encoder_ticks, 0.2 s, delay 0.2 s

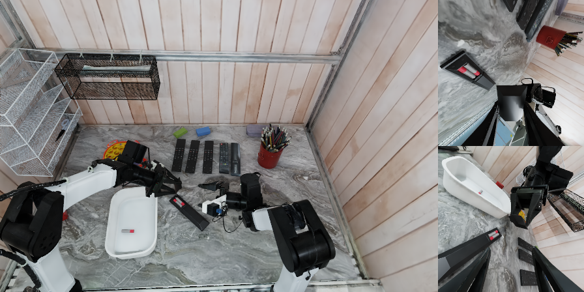R joints 18 102 36 43 -57 -68, 320 -54 116, 22 95 -20, 68 0 73, 66. L joints -20 106 70 -23 50 -63, 350 40 122, 5 -84 -55, 45 -47 76, 40. Camera -86 -97 879, 64 -1 -77, 2 -100 3
2251,3205,2458,2537,1396,1275,66,1822,3248,2842,1782,2620,1333,40

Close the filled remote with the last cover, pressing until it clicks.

2309,3136,2393,2461,1573,1476,66,1745,3293,2975,1552,2384,1260,34
